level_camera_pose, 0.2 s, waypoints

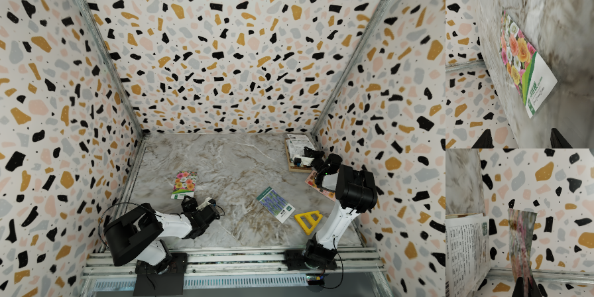R 462 757 640, -24 12 96, 2 -99 13, 5. L -152 843 374, -38 45 81, 17 90 -41, 48. Camera 902, 1 76 64, 100 -2 0
R616689410476512596502401513005 L462711343462545581517590459048

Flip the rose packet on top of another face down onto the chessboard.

R617689410477512597502401513000 L460709343459540582516592464048
